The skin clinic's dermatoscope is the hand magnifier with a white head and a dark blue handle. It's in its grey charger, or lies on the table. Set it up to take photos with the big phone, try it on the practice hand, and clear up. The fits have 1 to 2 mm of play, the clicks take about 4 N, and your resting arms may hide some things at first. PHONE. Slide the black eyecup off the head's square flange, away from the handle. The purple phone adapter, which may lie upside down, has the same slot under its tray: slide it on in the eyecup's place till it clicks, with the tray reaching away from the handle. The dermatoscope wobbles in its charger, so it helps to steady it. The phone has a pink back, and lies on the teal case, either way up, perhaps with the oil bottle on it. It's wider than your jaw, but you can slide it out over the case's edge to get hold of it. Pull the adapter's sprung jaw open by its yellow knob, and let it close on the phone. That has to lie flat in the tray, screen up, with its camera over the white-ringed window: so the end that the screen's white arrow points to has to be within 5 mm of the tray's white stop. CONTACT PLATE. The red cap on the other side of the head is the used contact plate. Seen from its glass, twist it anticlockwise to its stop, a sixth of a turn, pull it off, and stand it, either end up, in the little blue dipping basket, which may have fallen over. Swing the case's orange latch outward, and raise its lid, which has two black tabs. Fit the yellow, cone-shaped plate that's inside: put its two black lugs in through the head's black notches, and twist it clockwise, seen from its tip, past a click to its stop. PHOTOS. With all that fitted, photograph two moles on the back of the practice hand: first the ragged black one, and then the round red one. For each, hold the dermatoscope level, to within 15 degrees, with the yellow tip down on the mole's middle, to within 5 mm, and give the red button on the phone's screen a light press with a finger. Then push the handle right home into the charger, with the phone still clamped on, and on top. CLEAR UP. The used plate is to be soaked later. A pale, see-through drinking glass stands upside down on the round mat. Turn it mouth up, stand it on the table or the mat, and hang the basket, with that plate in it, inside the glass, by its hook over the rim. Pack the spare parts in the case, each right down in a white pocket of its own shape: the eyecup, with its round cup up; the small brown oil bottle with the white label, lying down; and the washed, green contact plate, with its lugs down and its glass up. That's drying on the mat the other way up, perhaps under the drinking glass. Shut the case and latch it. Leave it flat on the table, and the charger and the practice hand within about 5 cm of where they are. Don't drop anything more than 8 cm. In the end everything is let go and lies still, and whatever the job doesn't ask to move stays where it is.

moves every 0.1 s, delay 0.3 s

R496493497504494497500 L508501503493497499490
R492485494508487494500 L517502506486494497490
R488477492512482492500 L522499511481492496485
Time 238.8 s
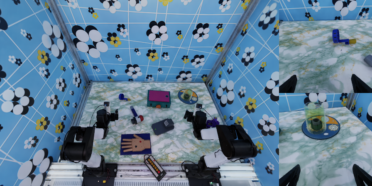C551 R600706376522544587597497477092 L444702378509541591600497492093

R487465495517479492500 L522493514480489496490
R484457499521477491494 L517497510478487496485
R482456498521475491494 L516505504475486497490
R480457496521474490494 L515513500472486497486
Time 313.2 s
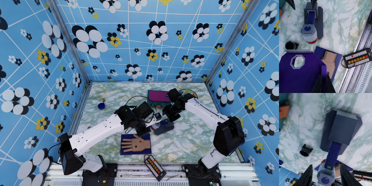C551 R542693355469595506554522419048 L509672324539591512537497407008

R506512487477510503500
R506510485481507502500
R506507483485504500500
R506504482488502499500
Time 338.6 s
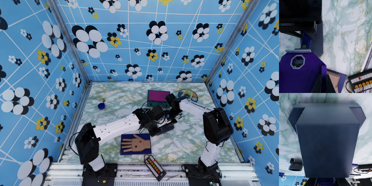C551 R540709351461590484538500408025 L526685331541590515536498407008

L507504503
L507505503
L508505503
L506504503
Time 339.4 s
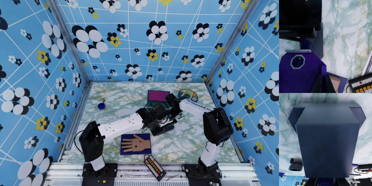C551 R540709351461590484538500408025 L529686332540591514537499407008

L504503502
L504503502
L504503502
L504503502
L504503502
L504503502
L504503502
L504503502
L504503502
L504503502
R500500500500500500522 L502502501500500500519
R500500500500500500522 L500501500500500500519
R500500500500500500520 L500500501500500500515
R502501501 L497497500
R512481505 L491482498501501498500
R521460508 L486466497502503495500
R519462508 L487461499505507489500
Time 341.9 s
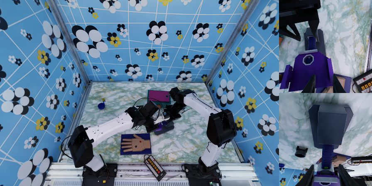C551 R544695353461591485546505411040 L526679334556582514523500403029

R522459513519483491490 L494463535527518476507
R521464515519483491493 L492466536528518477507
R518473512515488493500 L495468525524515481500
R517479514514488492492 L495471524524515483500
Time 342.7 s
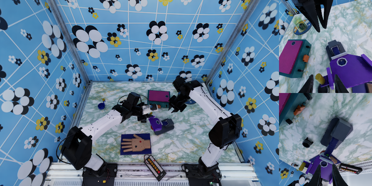C551 R549677360471596500572522434017 L518674354580556521507526404036

R511494528514489491500 L490489527524513488500
R510499532515489491500 L488491529526512489500
R510501537516488491500 L489492528527513489500
R509500537516489491500 L490492524526512490500
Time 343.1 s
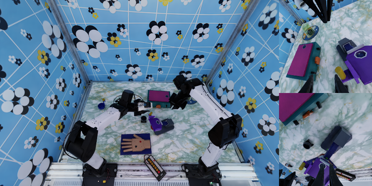C551 R550675364476597506581524446009 L514677365585546523503540408036

R509503542517488490492 L489495525527511490500
R510505546518488490492 L489495527529511490500
R509503543517490491500 L491492522526510491500
R511506547517490490500 L491493522527510492500
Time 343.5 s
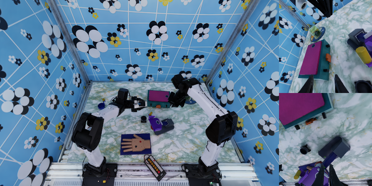C551 R551678370481598511589521459005 L509681376589537525500555416036

R513508550518489490500 L493488524530510492500
R513508549517490490500 L494485524529509493500
R515510551517490490500 L493486525529508494500
R517511552517491489500 L493486523530508494500
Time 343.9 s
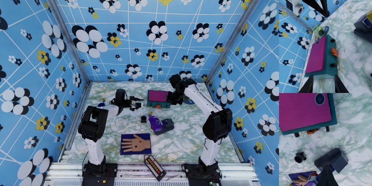C551 R551683377486598516594518472000 L506688383592530525499566425036

R518512553517491489500 L493487523530508494500
R520513554517491489500 L493491523529508495500
R520513554517491488500 L493492522528507496500
R521512554516491488500 L493491522529507497500
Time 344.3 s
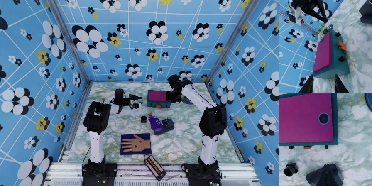C551 R553691389492597524598512487000 L504693392595520525498581441036

R517504543514494491500 L494486513523506497500
R513493533512498494500 L494489514523506498500
R511488525511501497500 L494491515524505498500
R510488520509502498500 L494495519524505498500
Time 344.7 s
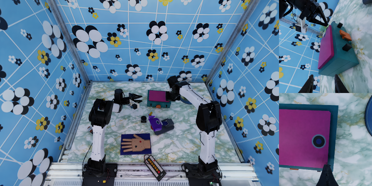C551 R557700399497595530600503499000 L503698400596513524498591458036

R510488518508503498500 L493495512519504499500
R510488517508503498500 L494492510517504499500
R509489515507503498500 L494488509517503499500
R505491511505502499500 L495488510516503499500
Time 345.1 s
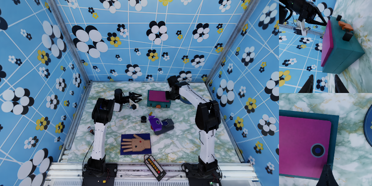C551 R558701402498594534600501503000 L502701405597509523498596473036

R502494506503501500500 L494492508514503499500
R500497502 L494493508512503499500
L494492508512502499500
L494491508512502499500
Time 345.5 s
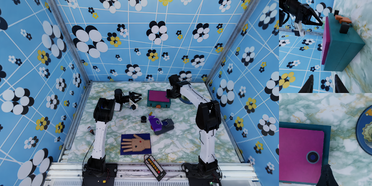C551 R560699406501592539600499500000 L502702408597506522498599484036

L494490507511502500500
L494489505509502500500
L494488503507501500500
L494489501505501500500
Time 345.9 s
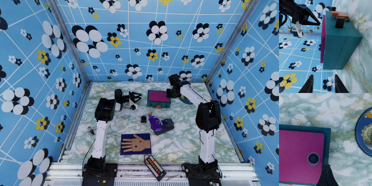C551 R560698407501592540600499500000 L502704410598504521498600491036

L494489501505501499500
L494489501504501499500
R499501498 L494489501504501499500
L495490502
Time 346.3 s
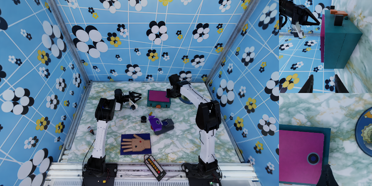C551 R560698407501592540600499500000 L502704411598504520497600495036

L497492501
L500493501
L501495500
L501496500
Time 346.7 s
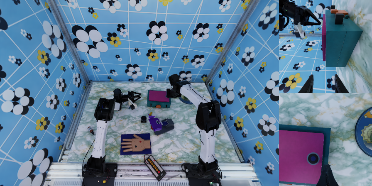C551 R560698407501592540600499500000 L500703411598503520498600498036

L501497500
L501497500
L501497500
L501497500
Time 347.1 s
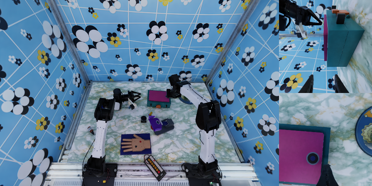C551 R560699407501592540600499500000 L500702411598502520498600498036

L501497500
L501498500
L501498500
L500497500
L500498501
L500498501
R500507502 L500498500
R500515504500501500500 L500498501
R500518504 L500498500
R499518505 L500498500
R499515504 L500498500
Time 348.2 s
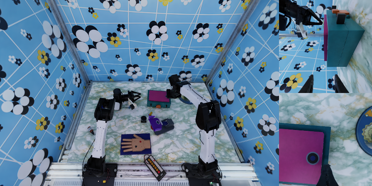C551 R560699406501592539600499500000 L500702411598502520498600498036

R499512504 L500498500
R499510504
R499510503
R500510503
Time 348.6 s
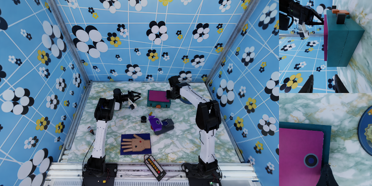C551 R560702406500592540600499500000 L500702411598502520498600498036

R500510502
R501510502
R500507501
R492503502
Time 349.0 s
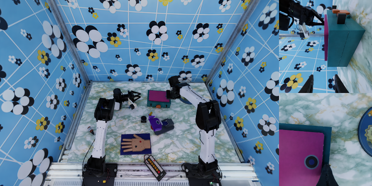C551 R560702407500591541600500500000 L500702411598502520498600498036

R485503502
R479503503
R473503501
R470503498
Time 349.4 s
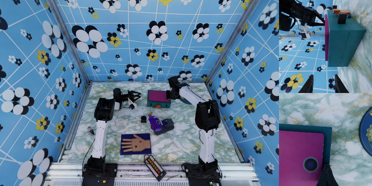C551 R560703408500591541600500499000 L500701411598502520498600498036

R469502496
R470502495497499500500
R471502495497499500500
R479502494497499499500
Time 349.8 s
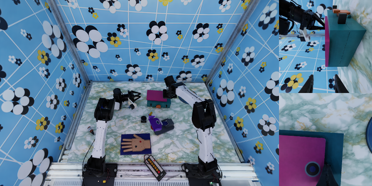C551 R553703410501591542600500498000 L500701411598502520498600498036

R486502493497499499500
R495494492497499499500
R500486492497499499500
R502478492497499499500
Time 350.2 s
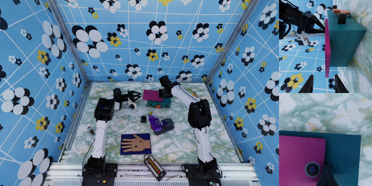C551 R547703411501590543600500498000 L500701411598502520498600498036

R503470493
R503475494
R503483494
R502488494
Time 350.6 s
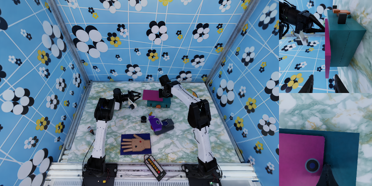C551 R547701410502591541600499498000 L500701411598502520498600498036

R501488496
R500487497
R500487498
R500488499
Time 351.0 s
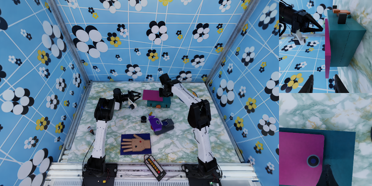C551 R547699409502592540600498498000 L500701411598502520498600498036

R500489499
R500491499
R500492499
R500493500
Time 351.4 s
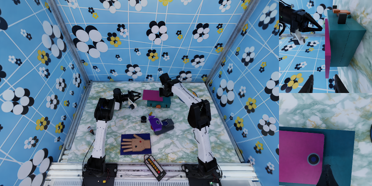C551 R547698409502592539600498498000 L500701411598502520498600498036

R500493500
R500493500
R500495500
R500498500
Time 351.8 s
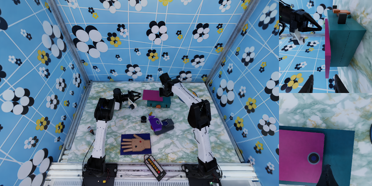C551 R547698409502592539600498499000 L500701411598502520498600498036

hold
R500503500
R500503500
R500503500
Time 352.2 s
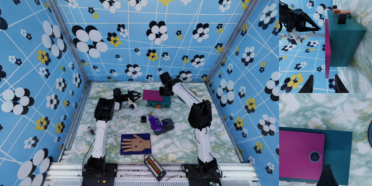C551 R547695409501592540600499499000 L500701411598502520498600498036

R500503500
R500503500
R501503500
R501503500
R500502500
R500502500 L509502506500501500500
R500502500 L516502510501502500500
R500502500 L518502513502503500500
R500502500 L521508510
R500502500 L519520506497501501500
R500502500 L515526504495500501500
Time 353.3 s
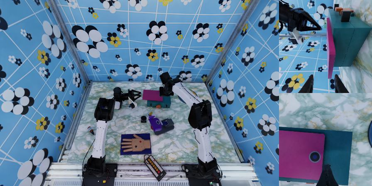C551 R547695409501592540600499499000 L501698413598501519499600501036

R500502500 L510523504495499501500
R500502500 L509522505496499501500
R500502500 L511523504495499501500
R500502500 L513523505496499501500
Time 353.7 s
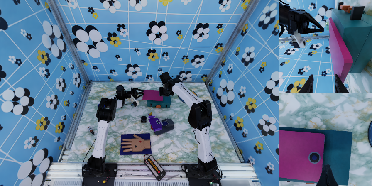C551 R547695409501592540600499499000 L506696414599500516499600504036

L514524504496498501500
L513525504495499501500
L510525504495499501500
L507525503495499501500
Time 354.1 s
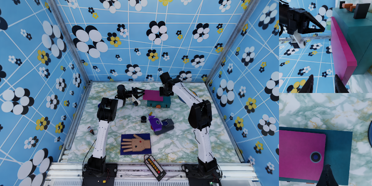C551 R547695409501592540600499499000 L508696415599500516499600504036

L505526503495499501500
L505526503495499501500
L505526503495499501500
L505526502495499501500
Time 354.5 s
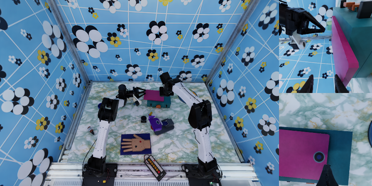C551 R547695409501592540600499499000 L510695415599500516499600504036

L504524501495498501464
L503520500495499501464
L502515499496499501485
L500503499
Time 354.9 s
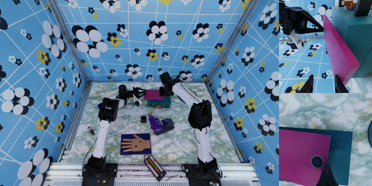C551 R547695409501592540600499499000 L511697416599500516499600504025

L500503499
L500503499
L500503499
L499503499
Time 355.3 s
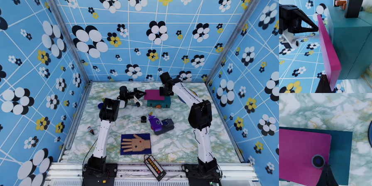C551 R547695409501592540600499499000 L511701416598501517498600501000

L500503499
L500503499
L500503499
L500503499
L500503499
L500503499
L500503499
L500503499
L500503499
L499503499
L500503499
L499501499
L500499499
L500497499
L500495499
L500493499
L500491499
L500489499
L500487499
L500487499
L500487499
L493487497
L486487496
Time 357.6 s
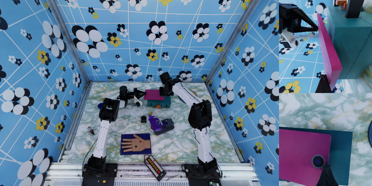C551 R547695409501592540600499499000 L511701416598502518498600499000

L481487495
L479487495503502499500
L480486495503503499500
L483485496504503499500
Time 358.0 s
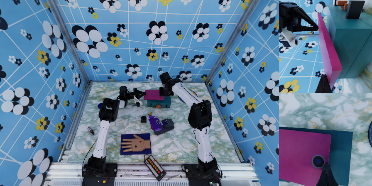C551 R547696409501592540600499499000 L511701416598503519497600497000

L483484497504503499500
L483484497504503499500
L482484497504503499500
L481483497505503499500
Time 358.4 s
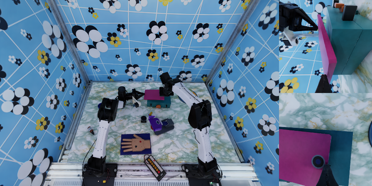C551 R547696409501592540600499499000 L508702415598504519497600496000

L484477498507503498500
L488474498509503498500
L490473499509503498500
L492472499510502498500
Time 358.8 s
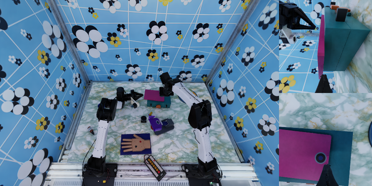C551 R547696409501592540600499499000 L505705414598505519496600492000

L492471500510502498500
L492471500510502498500
L492469501511502498500
L493469502511502498500
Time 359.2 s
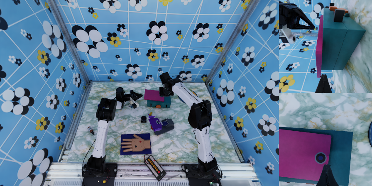C551 R547696409501592540600499499000 L504706414598505519496599490000

L496471501510502498500
L499478501507501498500
L501488501504501499500
L502497501
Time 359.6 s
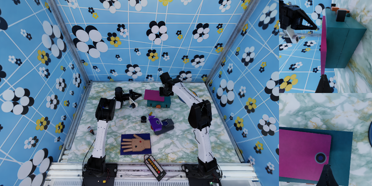C551 R547696409501592540600499499000 L502702414598504518497600495000

L501500502
L501501502
L501502502
L501503501
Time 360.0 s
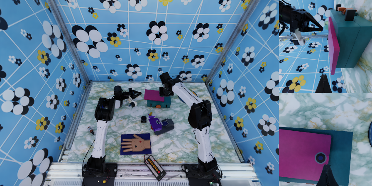C551 R547696409501592540600499499000 L502698413599502517498600500000

L501504501
L501504500
L501504500
L500504500
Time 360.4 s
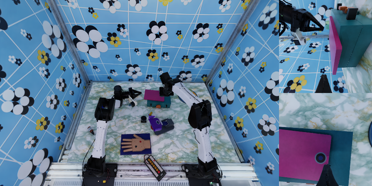C551 R547696409501592540600499499000 L502697414599501517498600501000

L500504500
R508504499500503500500 L499507501498500500515
R516507498500506500500 L497510501498501500515
R514505498500505501500 L496513502499502500527
R510493504503505502500 L496517502498502500517
R503490509506503503500 L494523502498502500524
R498497508507502503500 L493527501497502500516
R497502507506502502500 L493523501498502500509
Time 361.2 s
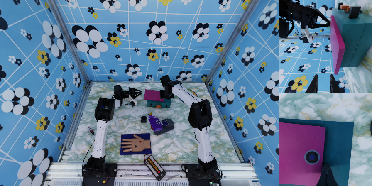C551 R550702406504594534600497497000 L502696415599501516499600502025

R497503506505501502500 L495518500
R498503506504501501500 L496513499
R499502505503501501500 L497512499
R499503503 L497513499
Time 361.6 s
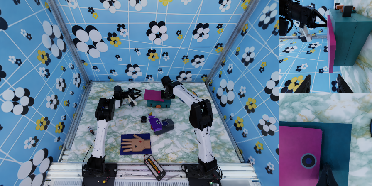C551 R551703407504593536600498495000 L501699415599501515499600500045

R499503502 L497513499
R499503502 L497512499
R500503501 L497508499
R496502502 L499503500
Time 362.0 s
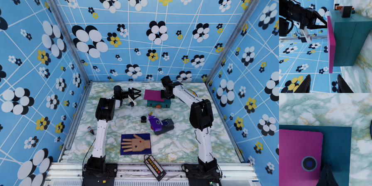C551 R551703408503592539600498495000 L501700415599501514499600501045

R492502502
R488502502
R484502503
R481501503
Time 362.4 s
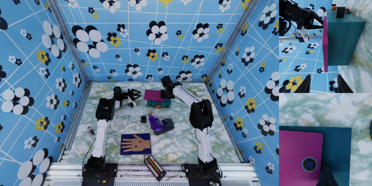C551 R551703408503592540600499495000 L500702415599501514499600500045

R480501502
R483502500
R487502499
R492493497
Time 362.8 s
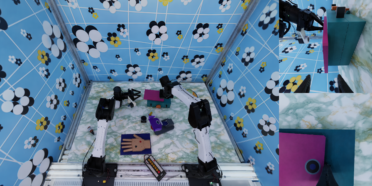C551 R548703410504591541600498494000 L500702415599501514499600501045

R495487497
R496482496
R495483498
R496483498
